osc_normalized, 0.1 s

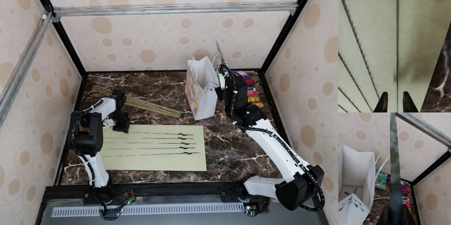R 382 -220 355, 95 -14 -28, 0 -89 46, 17. L 323 246 34, -5 -16 -99, 100 -9 -4, 19. Camera -172 27 985, 53 -1 -85, -1 -100 0

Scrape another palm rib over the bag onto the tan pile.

[0.000, 0.000, 0.000, 0.000, 0.000, 0.000, 1.00, 0.007, -0.001, -0.002, 0.003, -0.002, -0.001, 0.58]
